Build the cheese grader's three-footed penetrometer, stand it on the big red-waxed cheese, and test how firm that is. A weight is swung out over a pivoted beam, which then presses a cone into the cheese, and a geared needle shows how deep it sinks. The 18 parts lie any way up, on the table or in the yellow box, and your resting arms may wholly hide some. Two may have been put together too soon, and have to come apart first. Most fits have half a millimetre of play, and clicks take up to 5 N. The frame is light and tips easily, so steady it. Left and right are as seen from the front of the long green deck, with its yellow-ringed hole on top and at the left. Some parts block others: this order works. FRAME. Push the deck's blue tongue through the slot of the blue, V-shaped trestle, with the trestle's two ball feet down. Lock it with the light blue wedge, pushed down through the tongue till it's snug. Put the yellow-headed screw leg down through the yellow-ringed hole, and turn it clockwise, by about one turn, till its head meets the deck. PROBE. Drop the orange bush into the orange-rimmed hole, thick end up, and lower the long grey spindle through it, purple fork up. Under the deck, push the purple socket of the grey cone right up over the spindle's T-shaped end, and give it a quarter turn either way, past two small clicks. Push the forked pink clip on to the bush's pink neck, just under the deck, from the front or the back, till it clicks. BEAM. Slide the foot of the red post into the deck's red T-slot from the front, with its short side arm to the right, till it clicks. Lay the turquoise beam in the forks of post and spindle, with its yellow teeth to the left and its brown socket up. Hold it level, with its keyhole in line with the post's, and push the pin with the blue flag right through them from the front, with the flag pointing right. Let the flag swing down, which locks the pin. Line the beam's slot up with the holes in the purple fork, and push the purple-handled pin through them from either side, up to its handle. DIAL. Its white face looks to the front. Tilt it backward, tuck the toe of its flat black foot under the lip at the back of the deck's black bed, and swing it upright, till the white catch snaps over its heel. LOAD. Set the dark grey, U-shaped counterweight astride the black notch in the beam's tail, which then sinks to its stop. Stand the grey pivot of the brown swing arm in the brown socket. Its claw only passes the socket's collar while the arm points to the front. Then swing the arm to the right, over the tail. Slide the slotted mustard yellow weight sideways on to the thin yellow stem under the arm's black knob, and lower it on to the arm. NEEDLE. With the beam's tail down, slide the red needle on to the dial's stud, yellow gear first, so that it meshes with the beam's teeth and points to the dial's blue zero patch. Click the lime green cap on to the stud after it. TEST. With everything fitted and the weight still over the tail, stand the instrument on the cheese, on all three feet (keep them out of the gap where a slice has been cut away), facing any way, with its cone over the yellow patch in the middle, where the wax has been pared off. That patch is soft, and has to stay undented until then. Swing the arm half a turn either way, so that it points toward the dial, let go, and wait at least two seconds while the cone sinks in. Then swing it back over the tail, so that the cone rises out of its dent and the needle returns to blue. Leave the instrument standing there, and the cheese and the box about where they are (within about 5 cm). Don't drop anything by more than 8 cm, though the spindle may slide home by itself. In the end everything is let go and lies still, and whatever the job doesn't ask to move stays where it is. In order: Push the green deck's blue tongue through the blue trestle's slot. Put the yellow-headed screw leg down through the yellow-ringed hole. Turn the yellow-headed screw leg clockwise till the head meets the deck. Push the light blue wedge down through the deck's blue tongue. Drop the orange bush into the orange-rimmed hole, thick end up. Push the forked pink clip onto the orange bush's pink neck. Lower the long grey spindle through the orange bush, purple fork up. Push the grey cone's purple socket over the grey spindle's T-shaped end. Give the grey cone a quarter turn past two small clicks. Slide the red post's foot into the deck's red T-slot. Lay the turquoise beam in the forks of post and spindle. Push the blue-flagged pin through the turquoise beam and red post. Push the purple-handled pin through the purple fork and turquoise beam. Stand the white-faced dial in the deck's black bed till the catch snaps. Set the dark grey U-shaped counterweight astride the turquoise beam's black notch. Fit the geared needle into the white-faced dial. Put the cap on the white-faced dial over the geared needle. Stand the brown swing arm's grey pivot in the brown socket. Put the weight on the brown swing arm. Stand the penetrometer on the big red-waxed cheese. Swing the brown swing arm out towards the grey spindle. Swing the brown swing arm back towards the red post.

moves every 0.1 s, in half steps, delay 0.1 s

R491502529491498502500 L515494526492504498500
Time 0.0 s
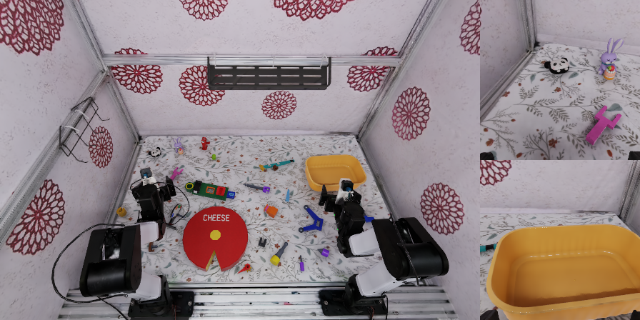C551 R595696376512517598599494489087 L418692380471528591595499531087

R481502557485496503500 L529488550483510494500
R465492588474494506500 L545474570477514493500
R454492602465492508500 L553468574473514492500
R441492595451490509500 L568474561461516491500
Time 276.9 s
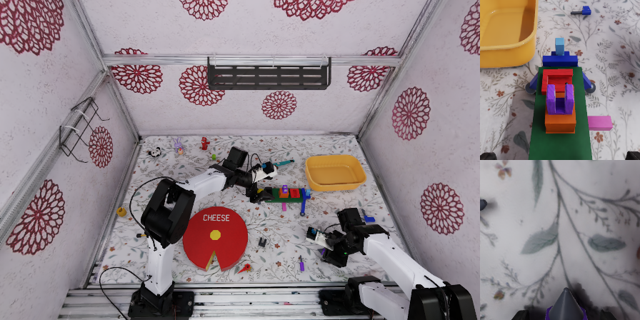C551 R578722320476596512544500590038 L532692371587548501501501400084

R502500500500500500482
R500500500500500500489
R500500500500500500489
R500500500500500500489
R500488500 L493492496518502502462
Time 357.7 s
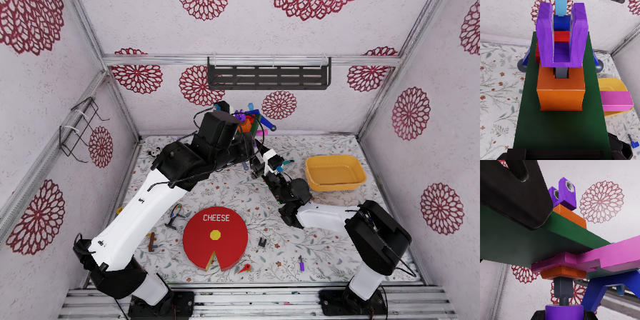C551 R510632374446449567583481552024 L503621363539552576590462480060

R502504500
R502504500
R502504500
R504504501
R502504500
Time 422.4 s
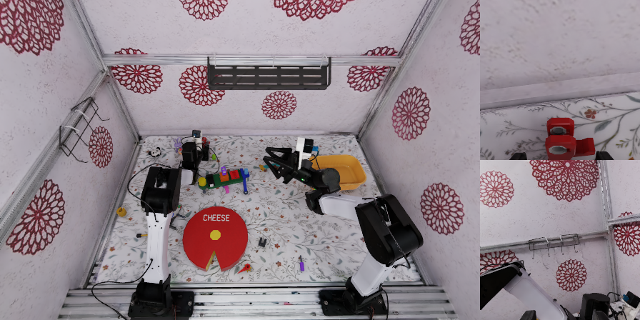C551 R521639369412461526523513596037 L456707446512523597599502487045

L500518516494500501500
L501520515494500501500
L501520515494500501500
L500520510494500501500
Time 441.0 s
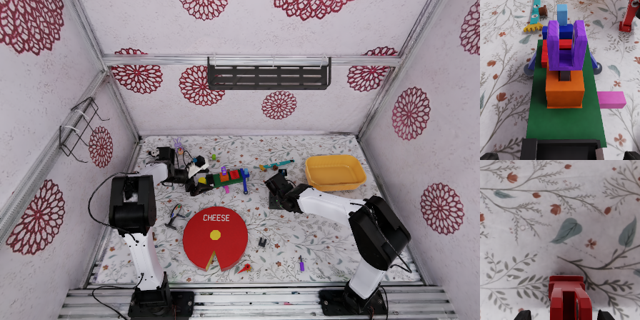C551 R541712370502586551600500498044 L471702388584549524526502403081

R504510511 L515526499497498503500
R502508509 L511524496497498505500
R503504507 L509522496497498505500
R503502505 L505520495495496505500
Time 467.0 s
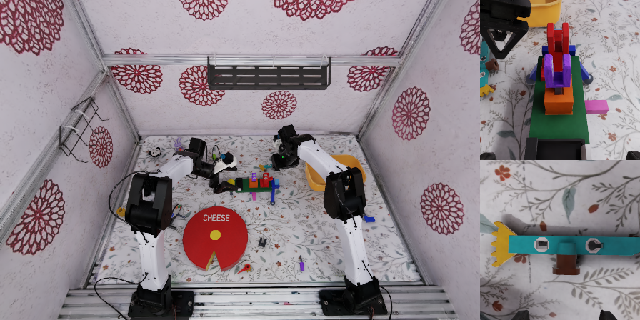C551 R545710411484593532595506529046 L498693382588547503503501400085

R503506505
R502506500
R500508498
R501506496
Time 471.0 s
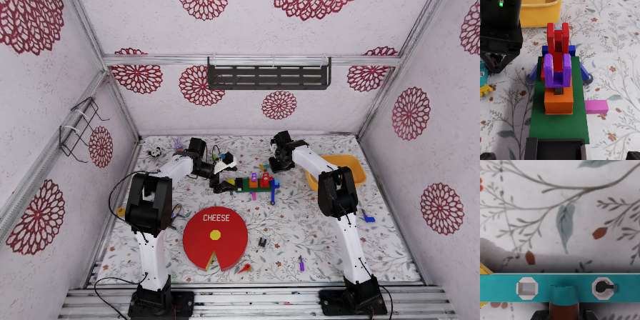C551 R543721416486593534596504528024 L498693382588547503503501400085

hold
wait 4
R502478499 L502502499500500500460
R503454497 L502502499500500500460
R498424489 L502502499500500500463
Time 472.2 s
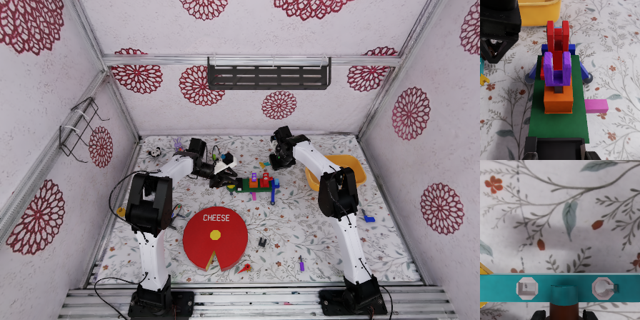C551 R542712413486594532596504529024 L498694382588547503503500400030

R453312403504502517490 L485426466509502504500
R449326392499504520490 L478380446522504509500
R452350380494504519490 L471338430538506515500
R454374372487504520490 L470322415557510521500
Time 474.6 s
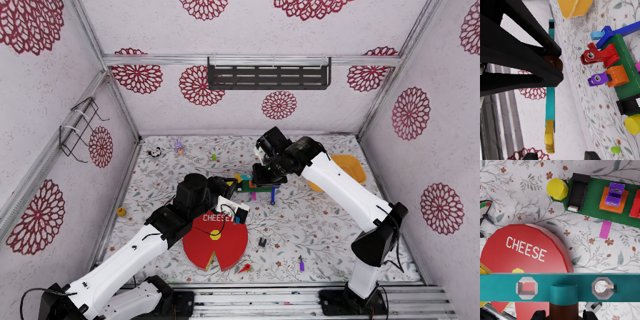C551 R515664358462589524591531527024 L497658353561537570474593473030

hold
hold
hold
hold
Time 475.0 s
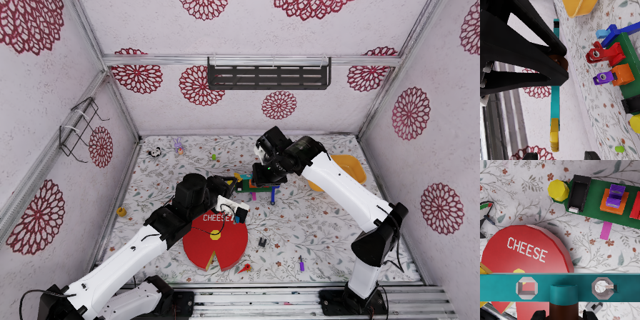C551 R515664358462589524591532527024 L497657353561536570475593474030

hold
L510504511
L520506521500498500500
L520506521
L521502523
L519492525503498495500
L517490524503498495500
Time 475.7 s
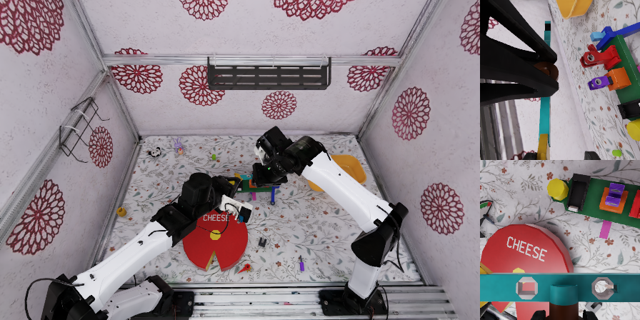C551 R515664358462589524591531527024 L499660355561538570473592473030

L517490523503498495500
L516488520
L516488520
L512486519
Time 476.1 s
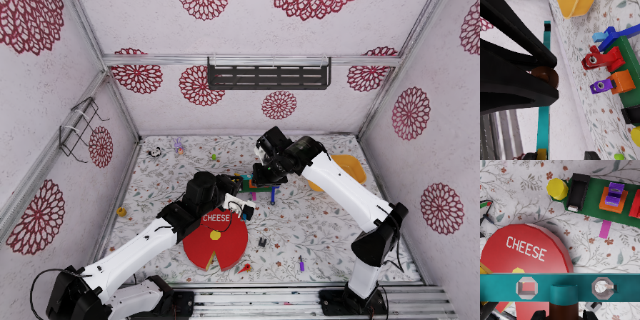C551 R515664358462590524591531527024 L501662357561537570474593473030

L514488520
R494500499 L514490520
R493500496 L514490520
R491500494 L510490517
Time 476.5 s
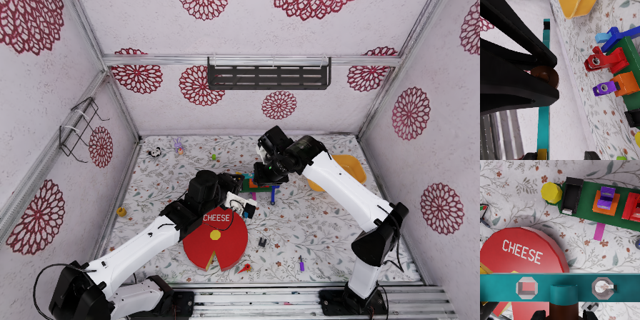C551 R517664359464590525592530526024 L503662359561537570474593474030

R489500493 L509490512
R488500491497496503490 L507490512
R488500491497496503490 L507490512
R490500491497496503490 L507490512
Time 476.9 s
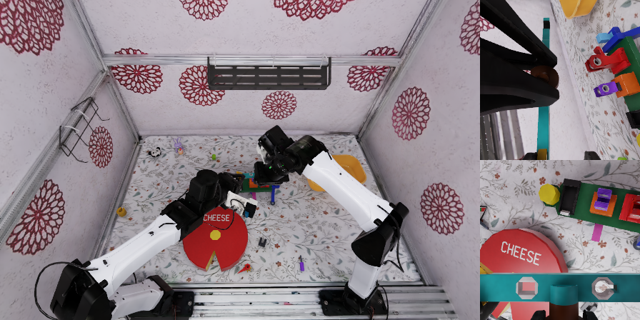C551 R517664360464590526592530525024 L503662359561537570474593474030

R490500491497494503490 L506490510
R488500491497494503490 L506490510
R488500491497494503490 L506490510
R488502491497494503490 L498492500
R488502491497494503490 L494494492500500498500
R488502489497494503490 L489494487
R488502491497494503490 L486496482500500500500
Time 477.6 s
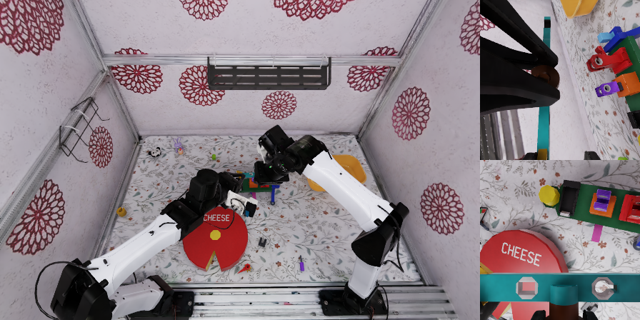C551 R517663360463589526592531525024 L503661359561536570474593474030

R493504494 L486498482
R509506512503504497490 L484506480
R520506521506508493490 L482512479495500503500
R518506519506508493490 L480516479493500504500
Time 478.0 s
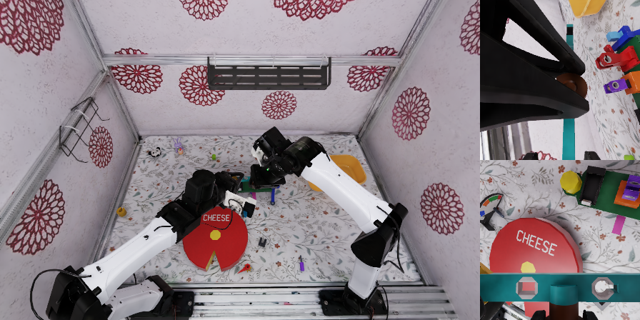C551 R513663356458589520589535529024 L502658358562533571476594476030

R516506518505506495490 L484516482493500504500
R515506514503506495490 L487520487493500504500
R512506509501504496490 L490522489493500504500
R505506503 L492522492493500504500
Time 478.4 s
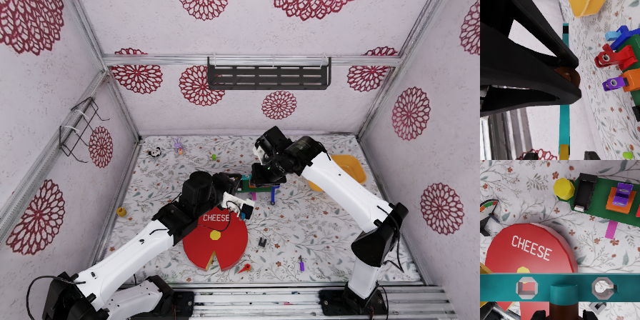C551 R514663358460589523590533528024 L501657356561533571476594476030

R502504499 L492520492493500504500
R500504498 L492520492495500505500
R500504498 L493516494
R500504498 L495512495
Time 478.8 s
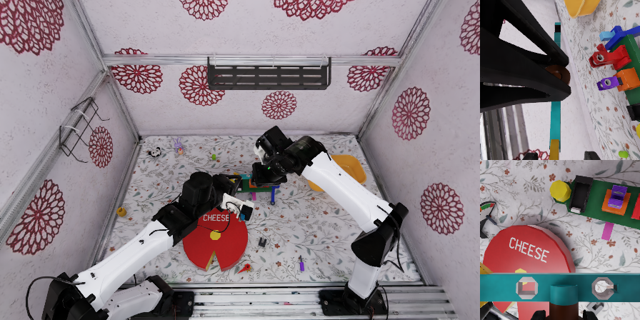C551 R515663358461589524591532528024 L500659356561536571475593475030

R500504498 L499504498
R500504498
R500504498
R500504498
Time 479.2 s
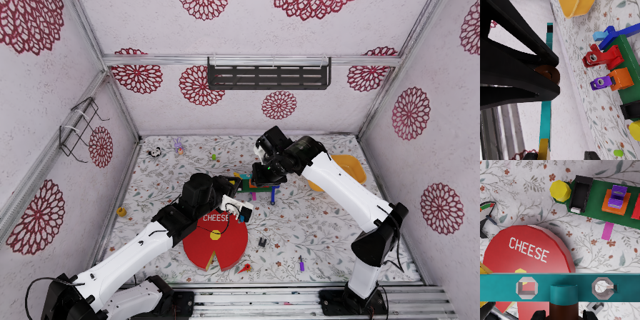C551 R515663358461589524591532527024 L500660355561537570474593474030

R500504498
R500504498
R500504498
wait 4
L501488504
L502478509505500497500
L503478507
L504478507
L504478507
L504478507
L504478507
L503478507
L503482507
L503490505
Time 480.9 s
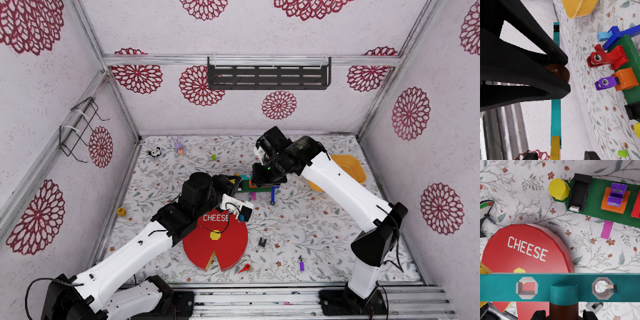C551 R515664358462589523591532527024 L500658355561536570474593475030

L501496504
L499500504
L504506509
L511512513498500500500
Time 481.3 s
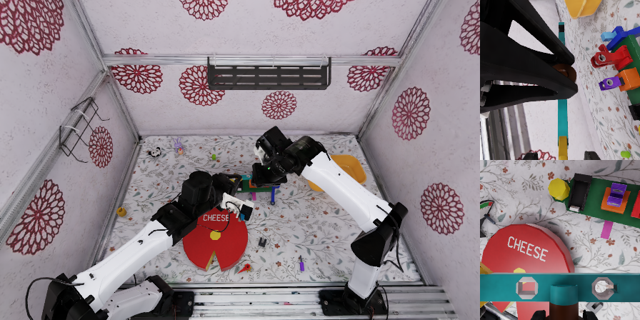C551 R515664358462589523591532527024 L500657356561535571475594476030

L512512511
L512508511
L512502511
L510498509
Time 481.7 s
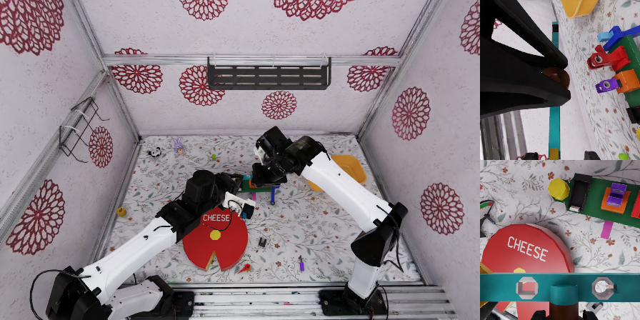C551 R515664358462589523591532527024 L502660358561536570474593475030

L512502509
L512502509
L510500509
L511500507
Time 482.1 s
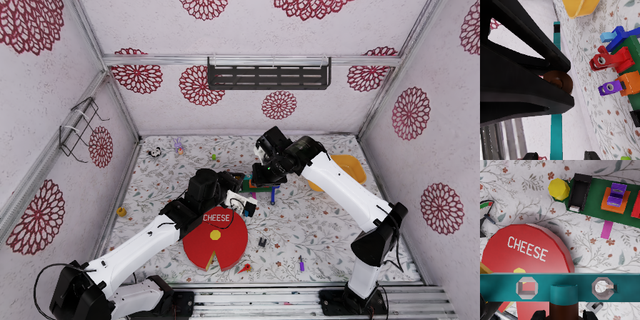C551 R515664358462589523591532527024 L503660360561536570474593475030

L511500507
L509500504
L506500501
L504500499
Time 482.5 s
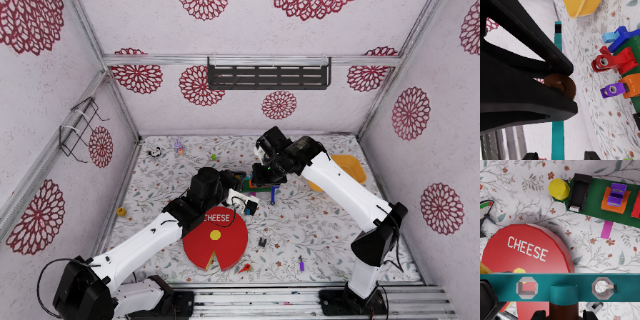C551 R515664358462589523591532527024 L504661361561536570474593475030

L502498499
L503500497
L503500497
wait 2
L500500500500500500470
L500500500500500500470
L500500500500500500488
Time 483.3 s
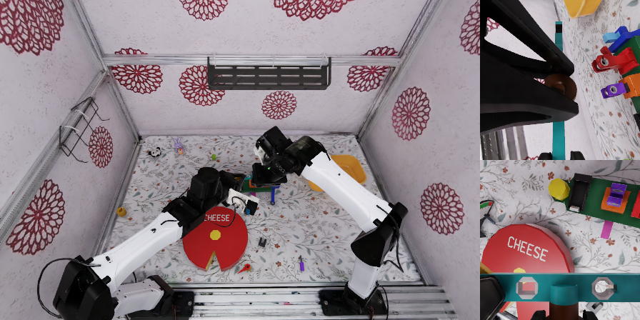C551 R515664358462589523591532527024 L504660361561535571475593475009

L500500500500500500493
L500500500500500500493
L500500500500500500494
R500498500502500500516
R500498500502500500516
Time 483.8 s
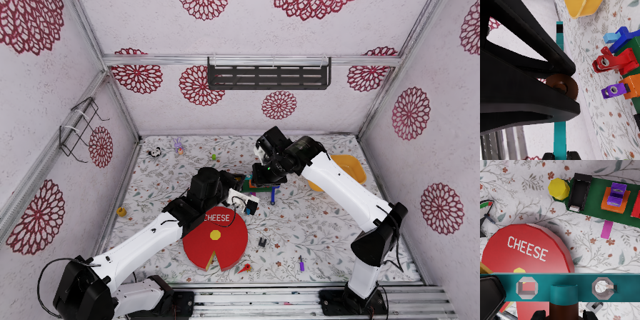C551 R515664358462589523591532527025 L504660361561535571475594475007

R500498500502500500512
R498496500
R498494500
R498494500
R498494500
R498494500
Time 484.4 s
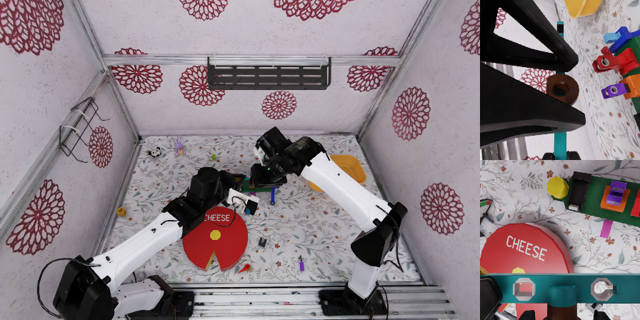C551 R515664358462590523591532527038 L504660361561535571475594475007

R500494500
R500492498
R500494498
R500494498
R500494498
R500494498
R502496499
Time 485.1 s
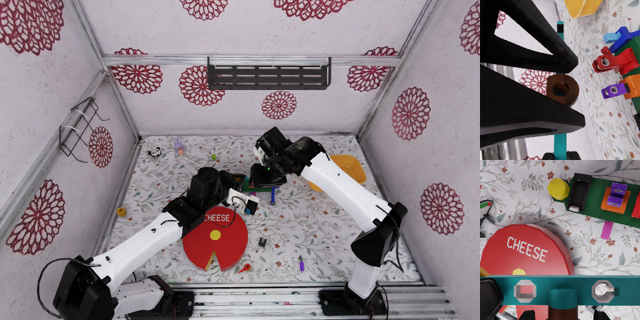C551 R515664358462589523591532527038 L504660361561535571475594475007

R502496500
hold
hold
hold
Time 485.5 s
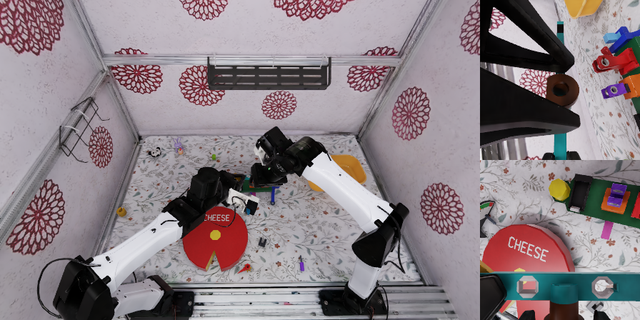C551 R515664358461589524591532527038 L504660361561535571475594475007

R503492497
R505484495 L500502500
R512470491
R519454488
R524448485
R531448482497500497500
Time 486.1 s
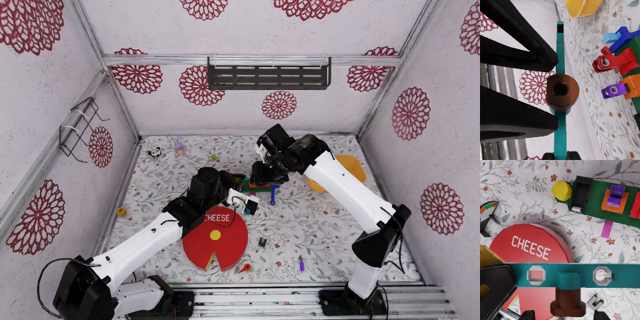C551 R515659357460588525590533528038 L504660361561535571475594475007

R526468485495500497500 L478498472496500499493
R519486488493500496500 L454494442490502498493
R512508493491498494500 L433502419465506492493
R509510496493498494500 L421520406440510486493
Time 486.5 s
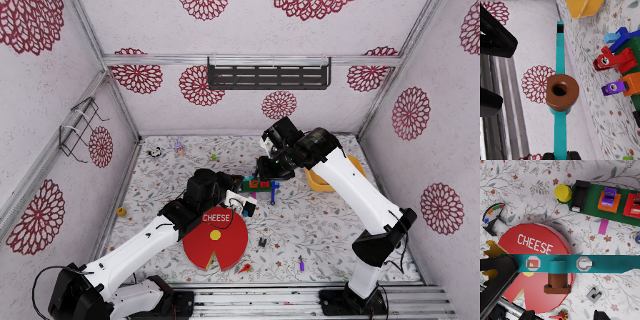C551 R518653356460588526590533527038 L501657357562534570476594475007

R504508499 L441552437412512482493
R504510501 L469572458394514478493
R501508502 L502574484388514470493
R499508504 L519578498384512467493
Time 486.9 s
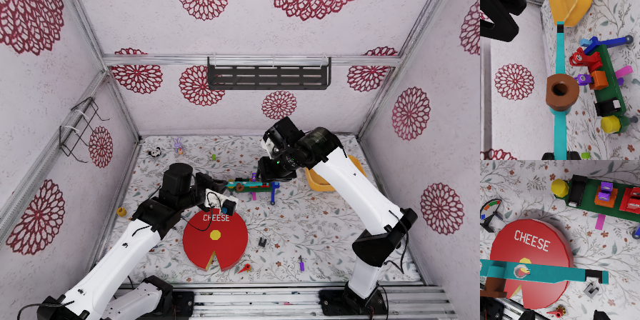C551 R519653355461589525591532527038 L490658353567548557485584448007

R497508503 L534574514385508463493
R498508500 L541556526390504460493
R498504500 L558544550396500460493
L568542569400496460493
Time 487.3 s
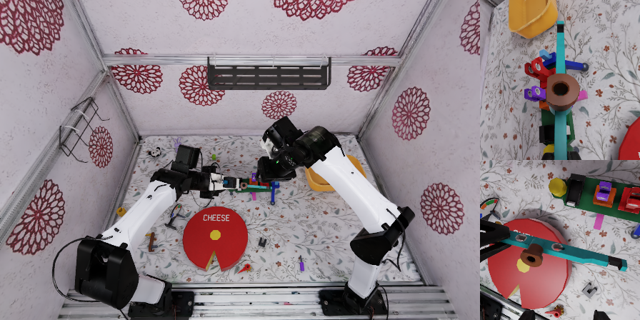C551 R519654356462589524591531527038 L495671362575560527494547412007

R507522506512496511500 L571538574415496466493
R515540514524490520500 L568530569431494472493
R529558527548484532500 L561516555449496480493
R522538548576478546500 L557508546460498485493
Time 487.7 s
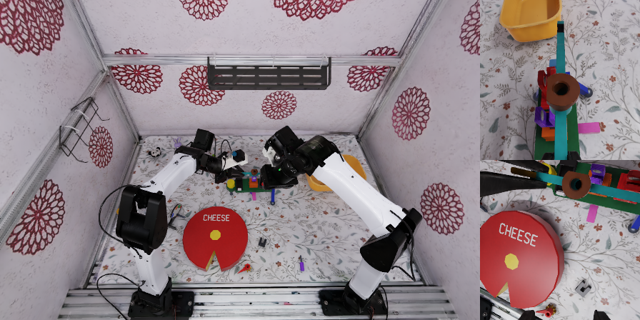C551 R524664354462590522591531528038 L505679379583555511503514401007

R512530564599472552500 L539518517472502489493
R503524577613470553500 L524534493475504492493
R499518584621470546500 L509534478479504495493
R503514583626472542500 L507526479482504496493
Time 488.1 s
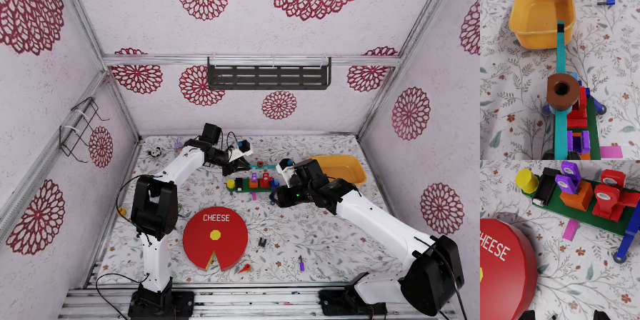C551 R533682357446574542582534546038 L510680386585552508505507400007

R506500573623476535500 L505524479484504496493
R509488566623478528500 L505524479484504496493
R508478555613482524500 L505524479484504496493
R510476545603486518500 L503524476484504498493
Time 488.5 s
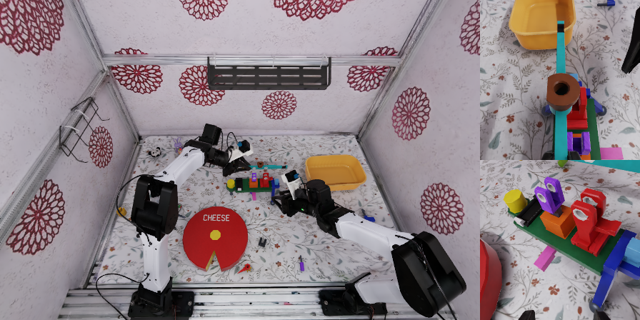C551 R536695365436548559575522563038 L510680386585552508505506400007

R503454530583488515500 L505520481486504499493
R497430520566492515500 L504514484490502500493
R489414514552492514500 L503508488492502500493
R490428508536496512500 L500504492
